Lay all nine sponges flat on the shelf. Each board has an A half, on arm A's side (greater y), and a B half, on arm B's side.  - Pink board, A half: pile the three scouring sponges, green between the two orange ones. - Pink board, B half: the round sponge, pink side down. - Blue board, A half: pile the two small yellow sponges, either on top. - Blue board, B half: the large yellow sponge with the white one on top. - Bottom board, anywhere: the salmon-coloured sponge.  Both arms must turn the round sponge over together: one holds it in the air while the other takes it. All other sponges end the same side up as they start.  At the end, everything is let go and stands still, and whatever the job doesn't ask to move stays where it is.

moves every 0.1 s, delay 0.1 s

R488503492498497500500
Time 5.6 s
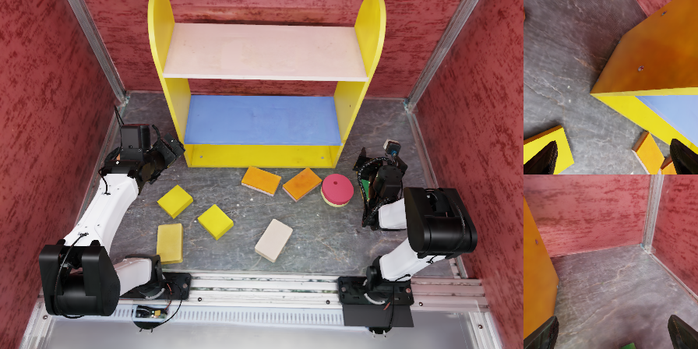C558 R595696392524517596597502476092 L438689380514571569571445543091

R475507484497493499500
R476505484497494499500
R474502484498494499500
R472502485498494498500
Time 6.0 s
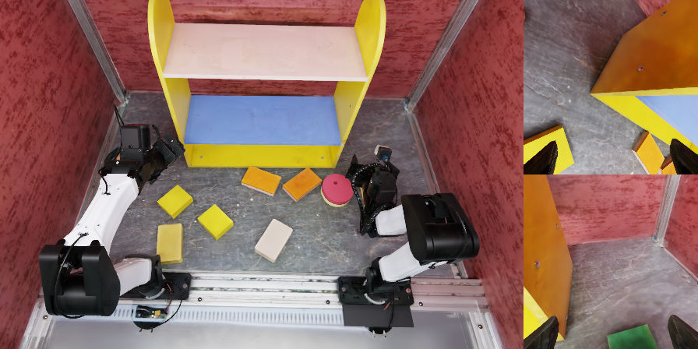C558 R587699388516521596599501483092 L438689380514571569571445543091

R467505482497493498500
R476505486497495498500
R477504488497496498500
R474505488496495498500
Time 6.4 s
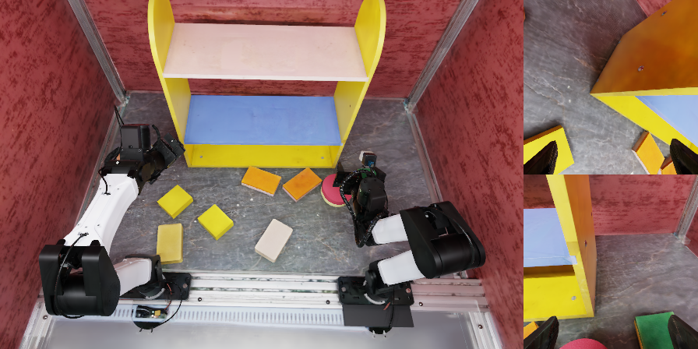C558 R576701383506524597600499494092 L438689380514571569571445543091

R466507485496493498500
R476506488497496499500
R478507488496497499500
R475506488496496499500
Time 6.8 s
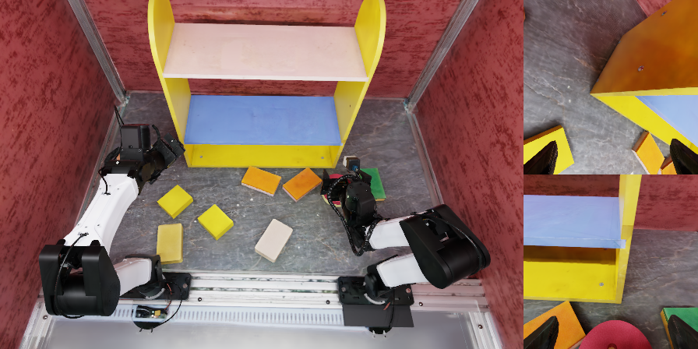C558 R564703379496528596600497505092 L438689380514571569571445543091

R468505486496494499500
R476502490497496499500
R476500491497497500500
R472498492498496500500
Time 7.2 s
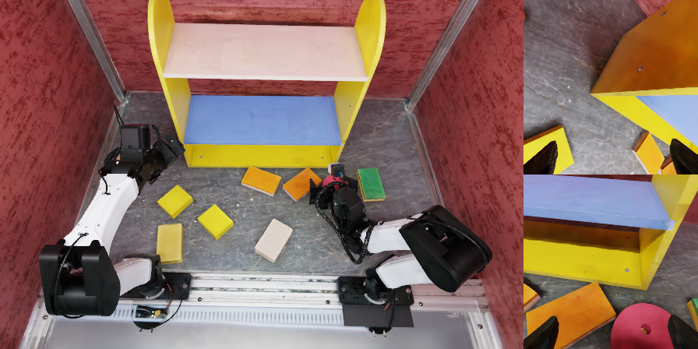C558 R554707374487534593599494516092 L438689380514571569571445543091

R464496490498494500500
R472495494499496501500
R474497494498497500500
R471499492497496500500
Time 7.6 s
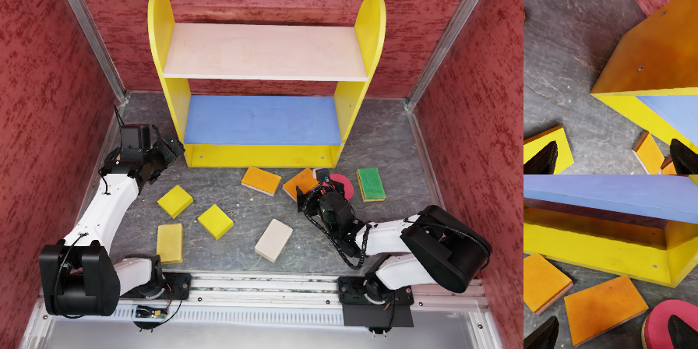C558 R543708369478537590596494526092 L438689380514571569571445543091

R464501489496494499500
R472501492497496500500
R473501492496497499500
R471501489496496499500
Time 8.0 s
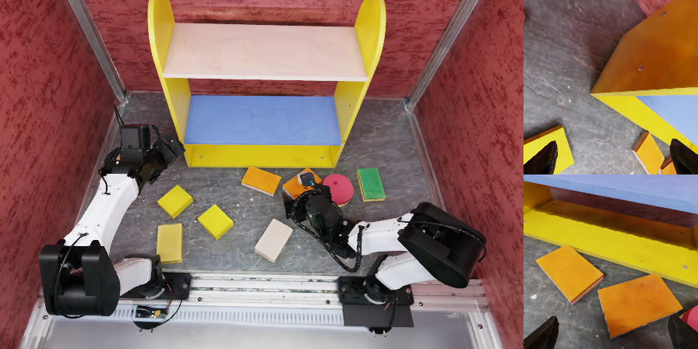C558 R532709364470541586593494536092 L438689380514571569571445543091

R464500487496495499500
R472500490497496499500
R473501490497497499500
R471501488496496498500
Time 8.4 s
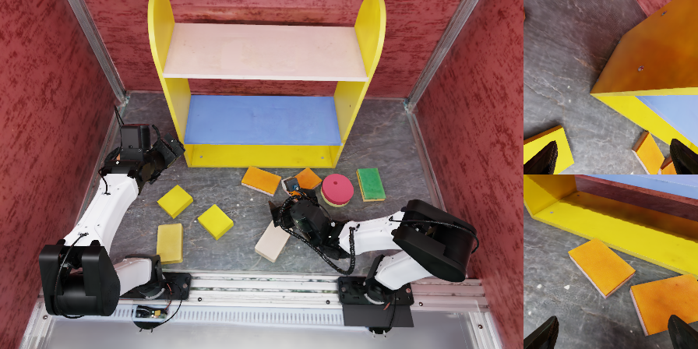C558 R521710359462546581589494545092 L438689380514571569571445543091

R464500485496494498500
R471499489497496499500
R472501488497496499500
R470502486496495498500
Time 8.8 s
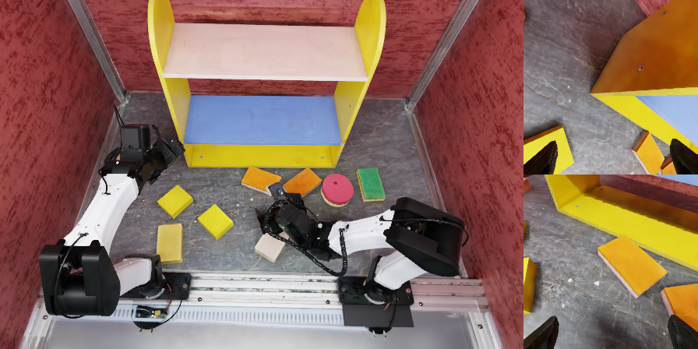C558 R510711354456549575585494553092 L438689380514571569571445543091

R463501483495494498500
R470499487496495499500
R470501486496495499500
R469504483495494498500
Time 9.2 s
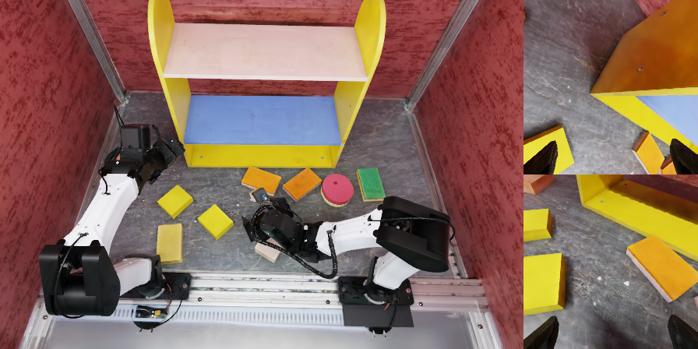C558 R500711348452553570580495559092 L438689380514571569571445543091

R464503480495492498500
R469501482496493499500
R474500485496495500500
R478501488496496499500
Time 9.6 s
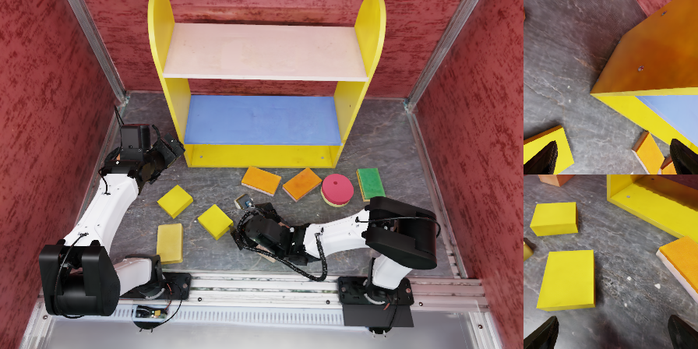C558 R491712342447556564575496566092 L438689380514571569571445543091

R478501489496496499500
R480500490497496499500
R483500492498497500500
R486500493498498500500
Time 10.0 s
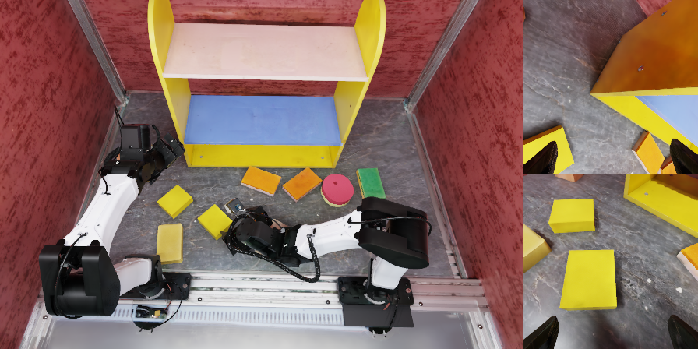C558 R485713339445559559572497570092 L438689380514571569571445543091

R487500495
R487498495498499500500
R487498496
R488498495498498500500
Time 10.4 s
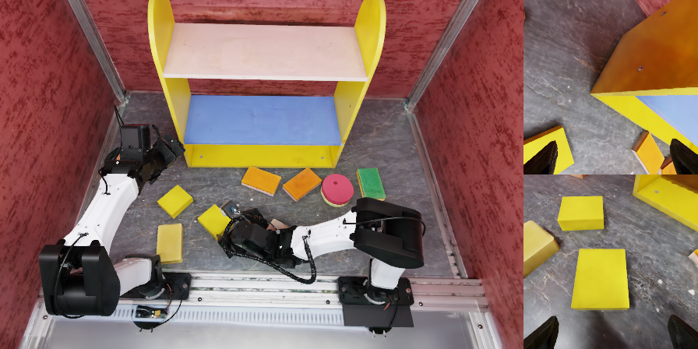C558 R482714337444560557570497571092 L438689380514571569571445543091

R490499496
R493499498
R494498499
R495498500
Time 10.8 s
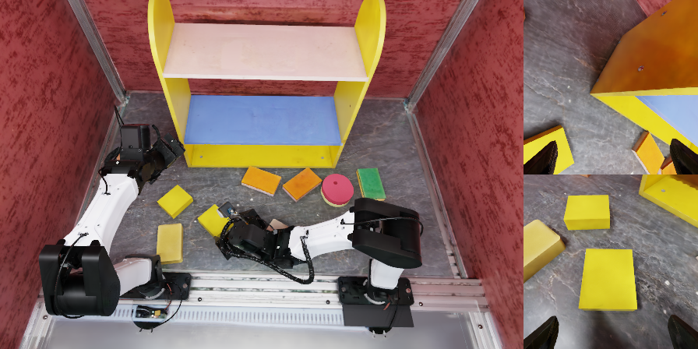C558 R481714336443561555569498573092 L438689380514571569571445543091

R494497500
R494497500
R495497500
R498499500
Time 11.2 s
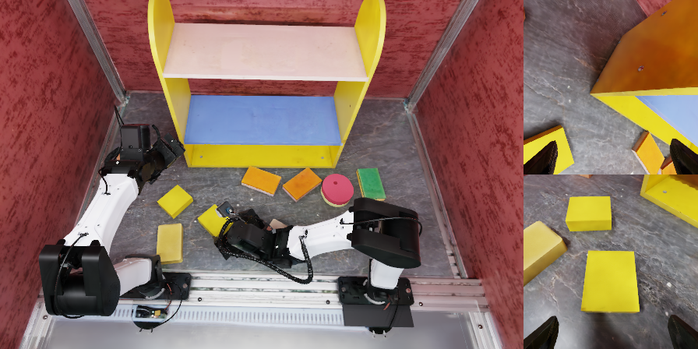C558 R480713336443560555569498573092 L438689380514571569571445543091

hold
hold
hold
hold
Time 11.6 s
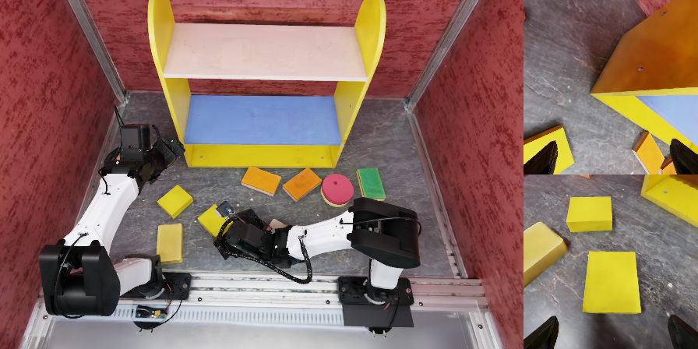C558 R479713336443561555569499573092 L438689380514571569571445543091

hold
R492508506500500501493
R486517510500500502493
R486516509500500502495
R487513511501500503500
R486505512502500505500
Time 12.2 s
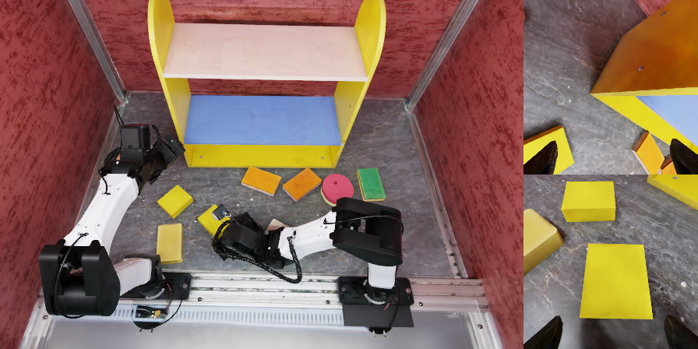C558 R477721336445563554568498573085 L438689380514571569571445543091

R485504513502500506500
R488505512502500504500
R490504510502500504500
R491500509502499504500
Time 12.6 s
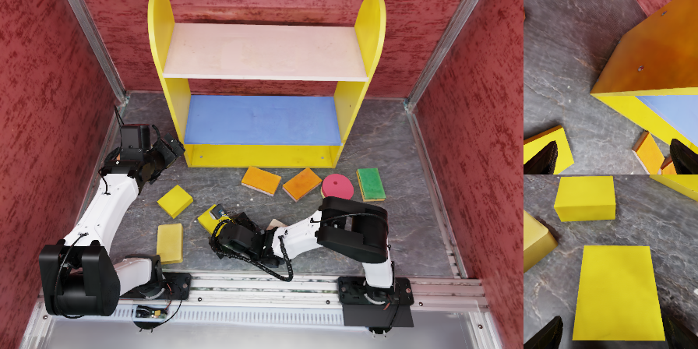C558 R475725339444563555569499572085 L438689380514571569571445543091

R492499508502499504500
R493500508502499503500
R493501508502499502500
R493502508
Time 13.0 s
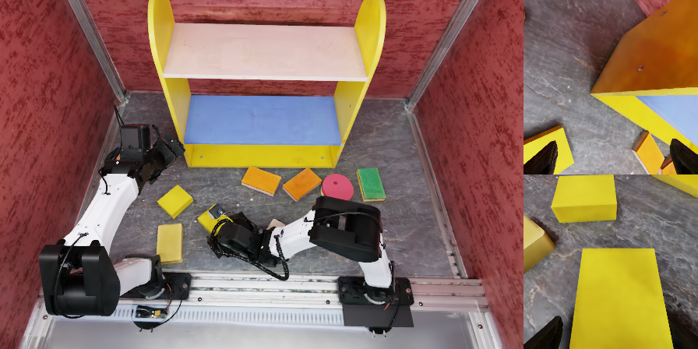C558 R473727340443562555569500572085 L438689380514571569571445543091

R494501508
R496499507
R497497506
R498495505
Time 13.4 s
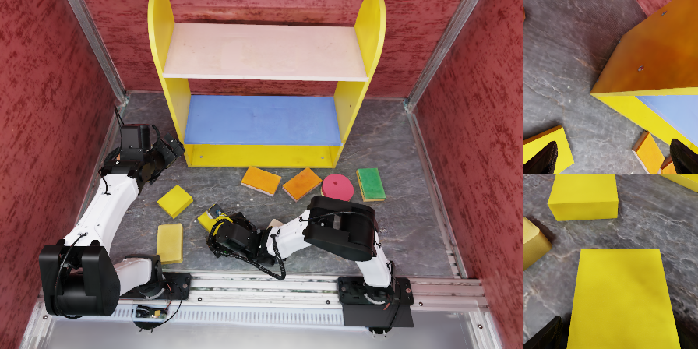C558 R472729341443562554569499572085 L438689380514571569571445543091

R498495505
R498496505
R498496505
R498496504
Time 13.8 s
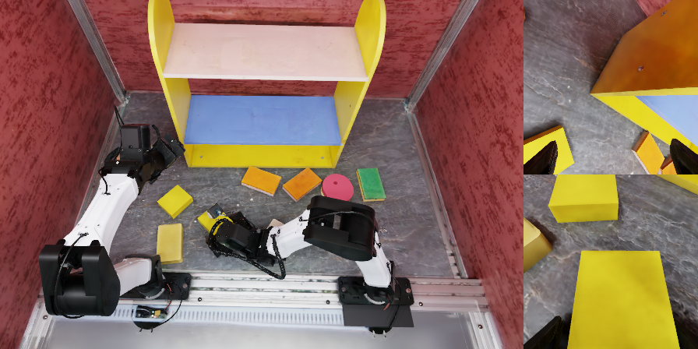C558 R472728341443562554569500573085 L438689380514571569571445543091

R499498502
hold
hold
hold
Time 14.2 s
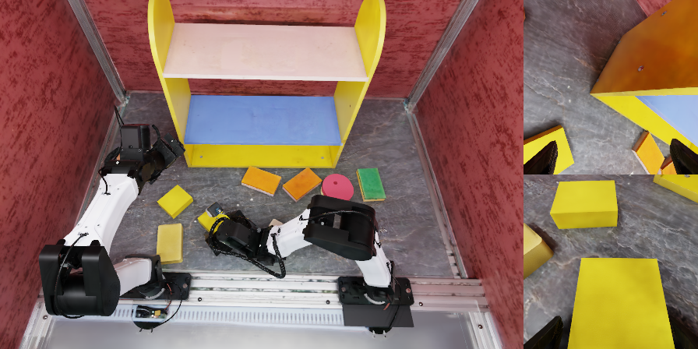C558 R471727342442560555568500573085 L438689380514571569571445543091

hold
R501502500
R501502500
R501502500
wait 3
R501500500500501500493
R501500500500501500493
R501500500500501500486
R501500500500500500486
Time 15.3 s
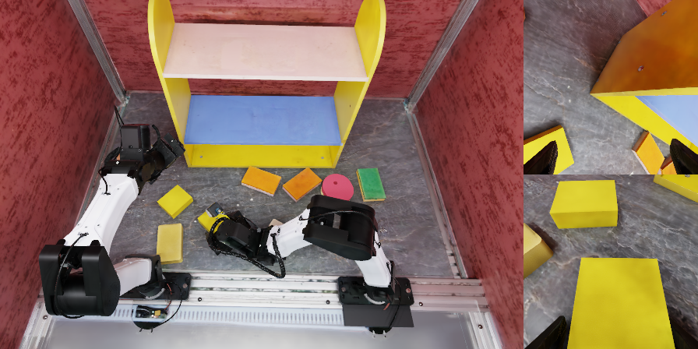C558 R471727342442560555568499573076 L438689380514571569571445543091

R501500500500500500486
R501499500500500500486
R501485501500501500486
R501470502500501500486
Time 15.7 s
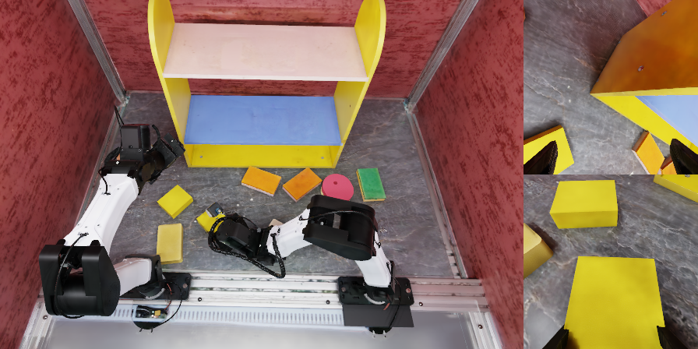C558 R471727342442560555568499573059 L438689380514571569571445543091

R501451511500506500493
R499430522500510501493
R499422536501516502493
R506428543501520500490
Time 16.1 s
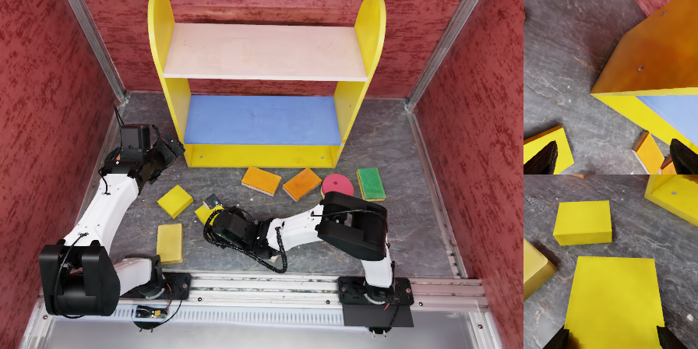C558 R469716346444560557572500570058 L438689380514571569571445543091

R514442547500523496490
R519452547499524493490
R521457547499524494490
R521465547499523493490
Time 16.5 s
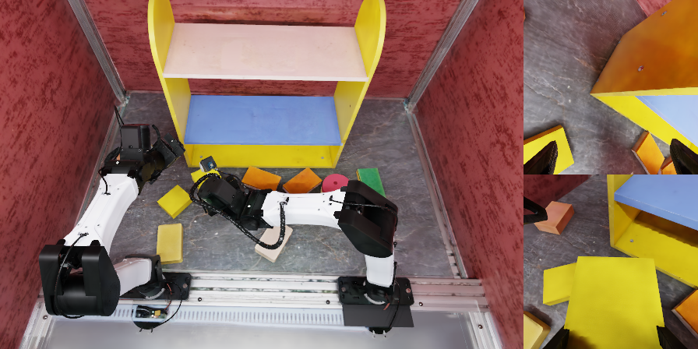C558 R468696359454558568583501556058 L438689380514571569571445543091

R522484538498519492490
R520495530497515491490
R518499523497513492490
R514495522498511494490
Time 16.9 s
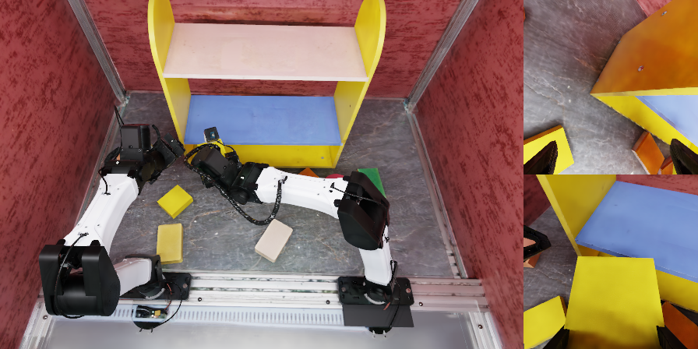C558 R471685375470558576593500537058 L438689380514571569571445543091

R512492524499511496490
R512492525499511497490
R512495526500511497490
R511497526499511497490
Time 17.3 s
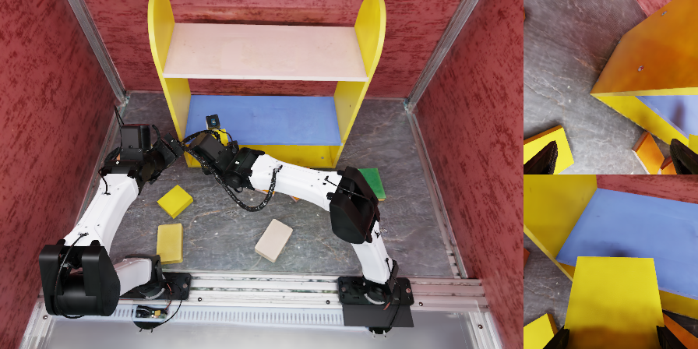C558 R472683383478559577596499528058 L438689380514571569571445543091

R511499526499510496490
R510499526499510497490
R512500527499510497490
R512500528499510497490
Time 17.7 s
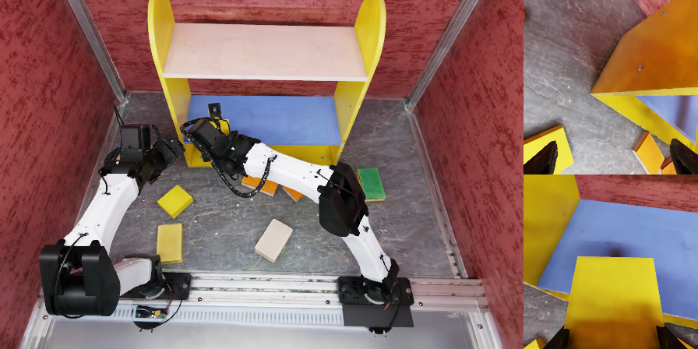C558 R473682393485560579598499520058 L438689380514571569571445543091

R513502530499510497490
R514504532499510497490
R516506531499510497490
R516507529499509498490
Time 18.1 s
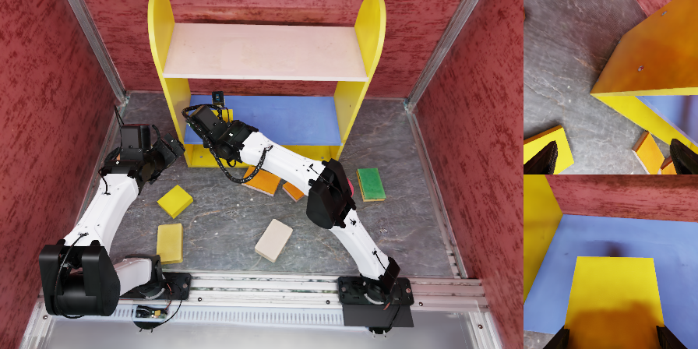C558 R474683404491560580599500511058 L438689380514571569571445543091

R515506519499507497490
R512509512499505497490
R509510507500504498490
R507511505500503498490
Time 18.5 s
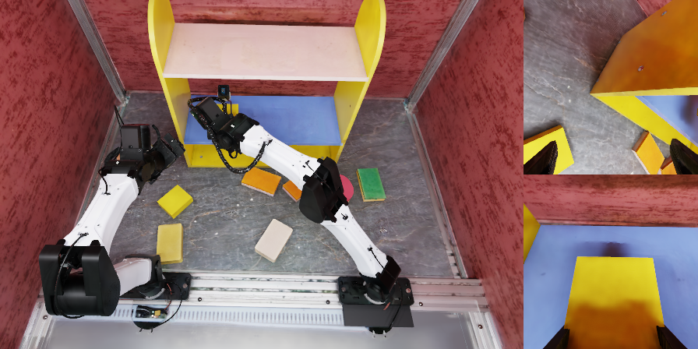C558 R477686411496560580600500505058 L438689380514571569571445543091

R506512506500503498490
R506510505500503498490
R505511504500503498490
R505511502
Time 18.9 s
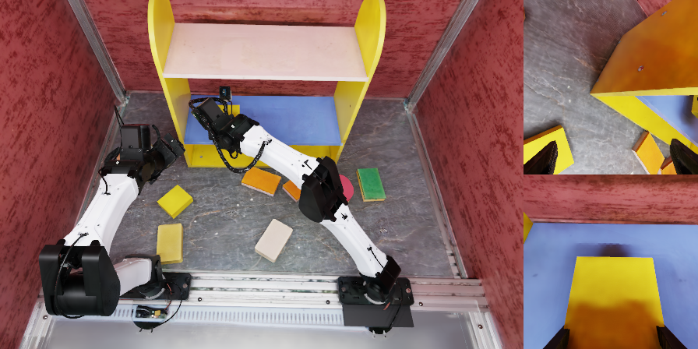C558 R478688412497561579600500504058 L438689380514571569571445543091

R504511502
R505513501
R504508501
R504504501
